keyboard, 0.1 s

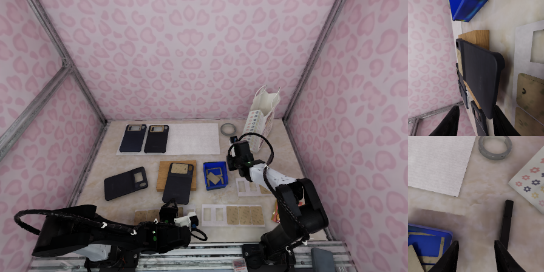R 143 799 516, -11 74 67, 97 -6 23, 42. L -134 816 295, 8 41 91, -3 91 -41, 42. Camera 890, 0 77 64, 100 0 0

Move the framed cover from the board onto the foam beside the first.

R> d12 f16 s5 k3 e1 l1 x1
